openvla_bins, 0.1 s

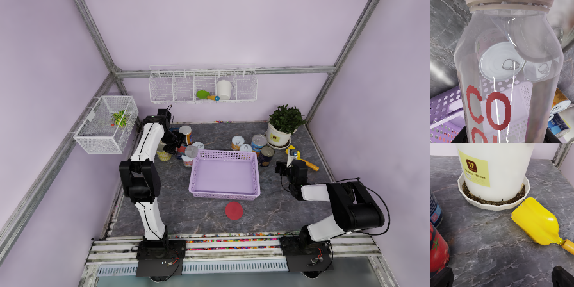R 387 99 946, 14 -43 89, 99 3 -14, 89. L -166 27 885, 36 44 82, 35 -88 31, 55. Camera 876, 0 -62 -78

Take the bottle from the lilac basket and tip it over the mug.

128 128 128 128 128 128 255 124 128 129 130 131 127 40
